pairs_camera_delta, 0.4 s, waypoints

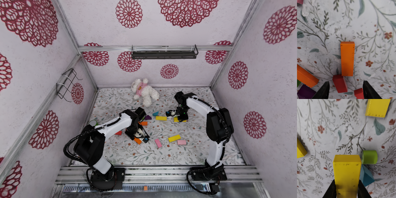R 238 150 922, 2 64 77, -1 -77 64, 30. L -92 247 845, 2 63 78, -63 61 -48, 53. Camera 887, -1 -64 -77

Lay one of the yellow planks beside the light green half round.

R: position x=+1 y=+38 z=+44 rotation rx=-0.2 ry=+0.1 rz=+0.6 grip=-7 | L: position x=+1 y=+39 z=+44 rotation rx=-0.7 ry=-0.5 rz=+0.4 grip=+1
